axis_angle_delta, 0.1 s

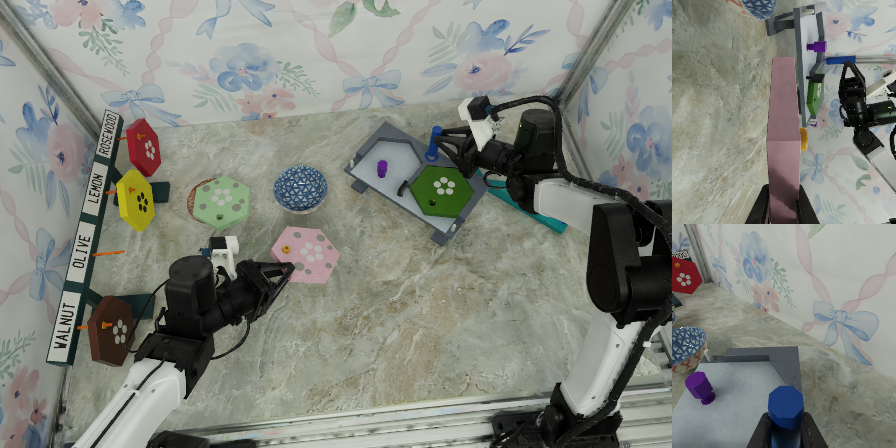R 539 -197 158, 66 71 -24, 73 -69 -4, 19. L 288 127 154, 54 -73 -41, 20 -36 91, 15. Camera 3 52 853, 47 -2 -88, -9 -100 -2

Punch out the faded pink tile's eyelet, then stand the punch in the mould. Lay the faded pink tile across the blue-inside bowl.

right position: -0.3 -0.1 -1.0; rotation: 0.94 -0.14 -0.32 1.5; gripper: 0.0
left position: 0.0 0.0 0.0; gripper: 0.0
